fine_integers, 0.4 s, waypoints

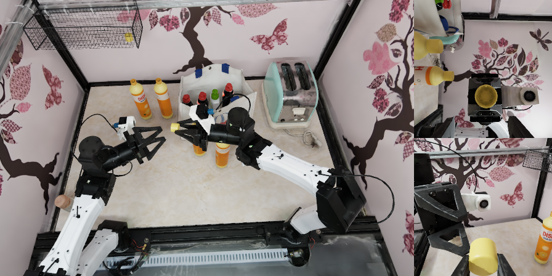R 267 67 327, 20 98 -1, 98 -20 -2, 27. L 246 128 323, 47 -88 -1, 2 -1 100, 50. Camera -136 -8 962, 50 -1 -87, -4 -100 -2
26709,6661,32666,-13782,-10991,-13377,2684,24635,12821,32266,15487,3946,3737,5001

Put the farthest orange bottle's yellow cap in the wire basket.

26709,6661,32692,-13764,-10990,-13395,0,25093,12836,33097,15361,3971,3831,5024
